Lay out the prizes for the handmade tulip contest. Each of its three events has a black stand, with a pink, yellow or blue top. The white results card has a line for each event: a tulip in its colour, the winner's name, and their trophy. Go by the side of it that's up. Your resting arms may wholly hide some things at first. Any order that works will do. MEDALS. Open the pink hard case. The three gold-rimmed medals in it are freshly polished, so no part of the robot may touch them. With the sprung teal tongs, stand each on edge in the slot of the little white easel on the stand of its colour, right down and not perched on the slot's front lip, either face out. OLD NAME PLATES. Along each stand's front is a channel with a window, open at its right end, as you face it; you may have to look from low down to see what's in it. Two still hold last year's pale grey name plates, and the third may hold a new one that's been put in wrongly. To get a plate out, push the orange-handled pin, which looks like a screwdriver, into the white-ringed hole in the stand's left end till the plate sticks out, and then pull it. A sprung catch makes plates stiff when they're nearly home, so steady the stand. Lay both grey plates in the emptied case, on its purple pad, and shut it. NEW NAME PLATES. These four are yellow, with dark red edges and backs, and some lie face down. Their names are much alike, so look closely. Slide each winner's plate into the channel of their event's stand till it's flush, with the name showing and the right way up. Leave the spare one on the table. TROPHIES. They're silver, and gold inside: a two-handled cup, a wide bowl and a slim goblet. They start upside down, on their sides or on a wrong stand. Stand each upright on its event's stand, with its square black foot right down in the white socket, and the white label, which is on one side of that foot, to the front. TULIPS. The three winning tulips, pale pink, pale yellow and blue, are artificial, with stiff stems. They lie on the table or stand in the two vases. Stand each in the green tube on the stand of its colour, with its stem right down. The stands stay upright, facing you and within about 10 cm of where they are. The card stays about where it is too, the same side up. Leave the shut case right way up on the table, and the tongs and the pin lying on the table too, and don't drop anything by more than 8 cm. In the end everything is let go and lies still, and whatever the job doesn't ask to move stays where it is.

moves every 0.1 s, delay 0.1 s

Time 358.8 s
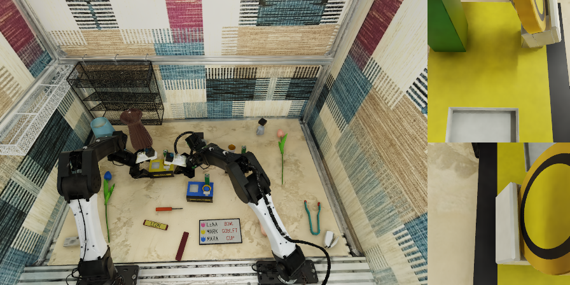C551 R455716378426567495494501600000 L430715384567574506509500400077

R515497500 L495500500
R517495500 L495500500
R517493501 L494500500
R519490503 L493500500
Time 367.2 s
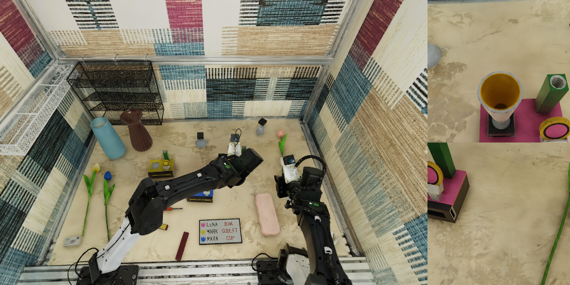C551 R563685356482557580597500522031 L519680380499554584600501500068

L500489504504498498500
L502491503503499498500
L502493502
L502497501
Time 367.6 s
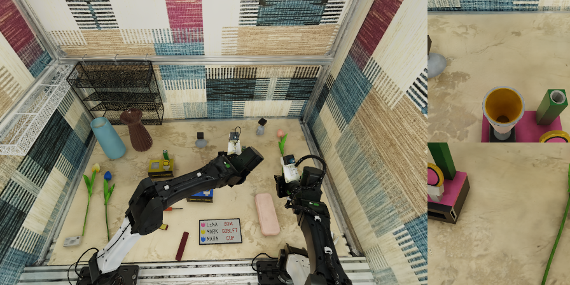C551 R563685356481557580597501522031 L518678380498551586600500502068

hold
hold
L500502499
L500502499
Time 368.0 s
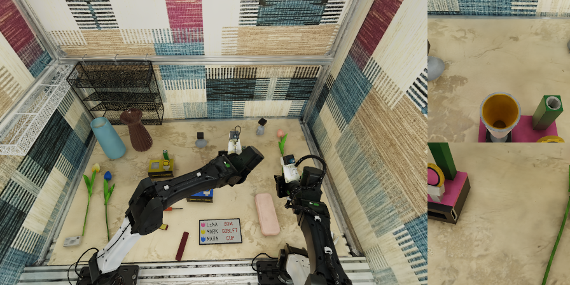C551 R563685356481557580597501523031 L519677381499550587600498503068

L500502499
L500502499
L500502499
L500502499
L500502499
L500502499
L500509511499499501500
L500516522499498501500
L500520527499497501500
L498522528499497501500
L496516525499498501488
L498510521499499500488
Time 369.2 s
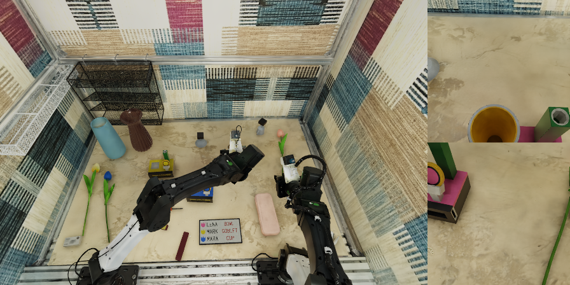C551 R563685356481557580597501523031 L520683387496550586600499505065

L500506518500500499494
L500506518
L500506513
L501504510
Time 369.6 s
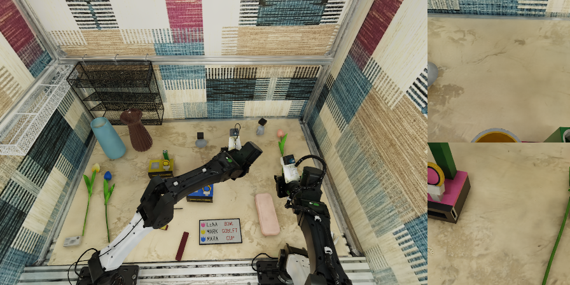C551 R563685356481557580597501523031 L519686392495550586600499506057

L501501507
L502499505
L502499505
L501499505
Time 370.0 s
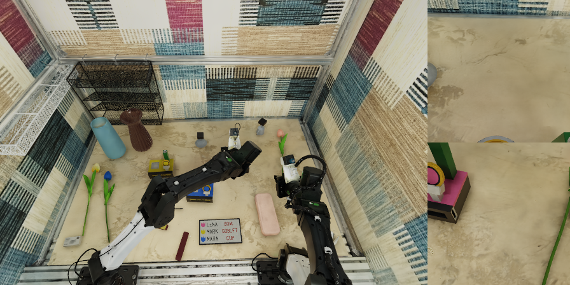C551 R563685356481557580597501523031 L520686393495551586600499506057

L500501504
L499502502
L500501501500500500460
L500500500500501500460
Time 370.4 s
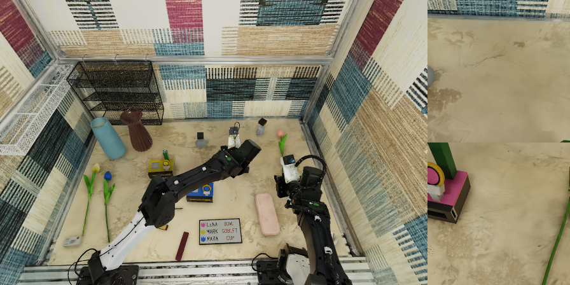C551 R563685356481557580597501523031 L520686394496550586600499506037

L500500499500501500463
L500501499500500500466
L499501499500500500466
L499501499500500500466
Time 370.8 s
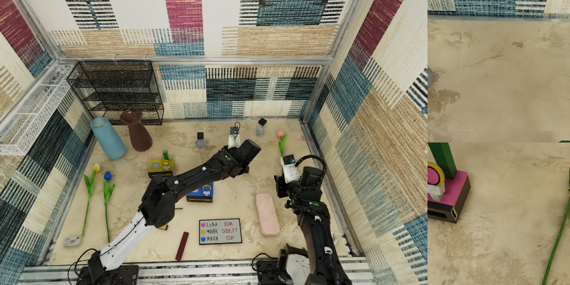C551 R563685356481557580597501523031 L520686394496550586600499505035

L499493498
L498485498
L490478492
L481470487
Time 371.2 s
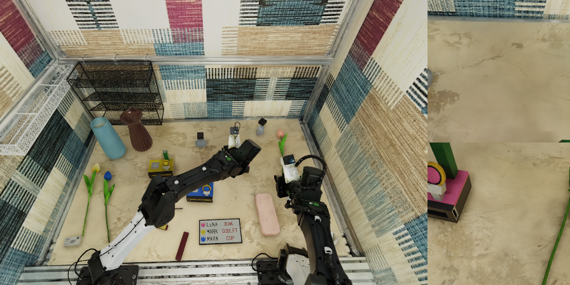C551 R563685356481557580597501523031 L520686394496550586600499505035

R485496500501498500500 L476466486500505500490
R470492500503495501500 L475461488501510500490
R459489501504494501500 L480457494503514498490
R471490501504497501500 L489458501505511496490
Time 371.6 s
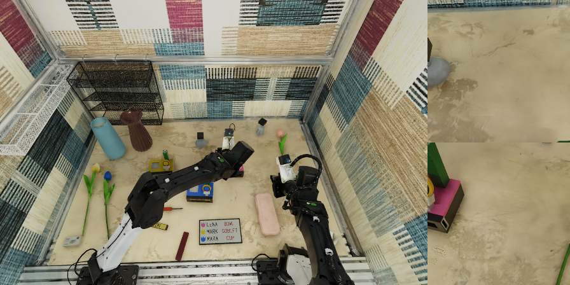C551 R557684356476557579596501528031 L512685389499554584600503500035

R474493503504501501500 L490458501505513495490
R472493504504502502500 L489461497505516496490
R463492505505501502500 L482462492504518497490
R476494505505502502500 L489460496505514496490
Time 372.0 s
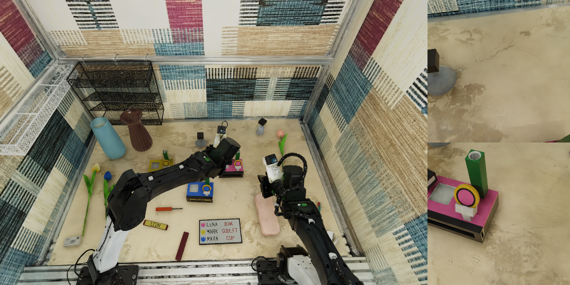C551 R545683356470555578594502535031 L506681388509555583599503487035

R478496507505504501500 L488455496506515494490
R474497507505504501500 L484456493506517495490
R463497506505502502500 L475460487504519496490
R475496506505503502500 L483461493505514496490
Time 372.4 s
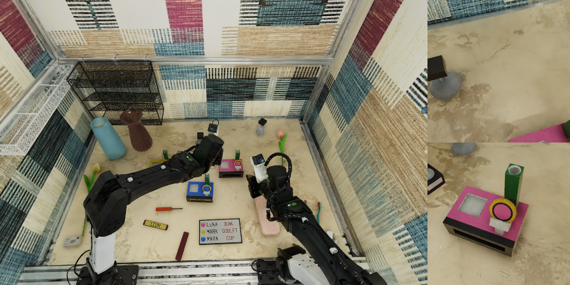C551 R533683356466554577592502539031 L498676386521555581596503474035

R478493509506505502500 L483459493506515495490
R473491509507505503500 L481462490506517496490
R461491508507503503500 L472466484504520498490
R472490508506503504500 L480466490505515497490
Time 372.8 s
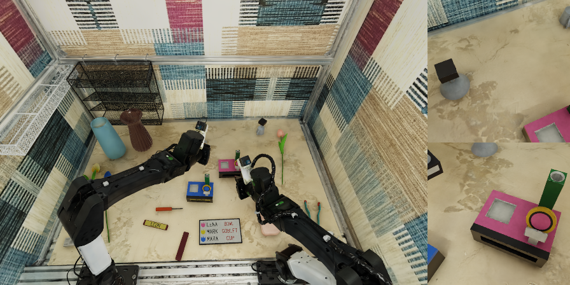C551 R522685356464554576591501542031 L489670383532555577592501461035

R474487510507505504500 L480464490506516496490
R471487510508504505500 L479469486505518497490
R460489509507502504500 L472472481503520498490
R471490507506503504500 L479472486504516498490
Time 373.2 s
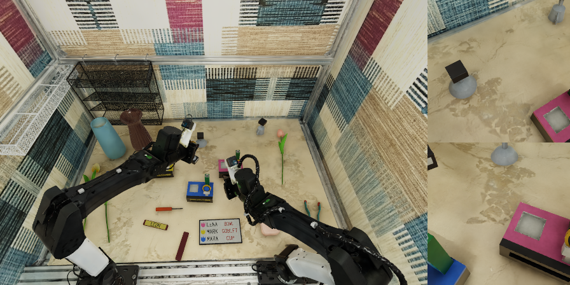C551 R512685357462552577590501544031 L479665381542553573587500450035

R472489508507504505500 L479473485504517499490
R469489508507503505500 L478479482503519500490
R459492507507502505500 L471483478501522500490
R470492506506502504500 L476484482501517500490
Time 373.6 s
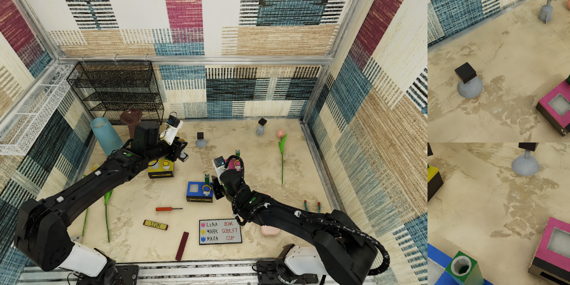C551 R500685357460550577589501546031 L469659380551552569580501440035

R471491506506502505500 L479483481502519500490
R468491507506502505500 L480486479502521500490
R457493506506501505500 L474486478502524500490
R469495504505502504500 L480484482502518499490
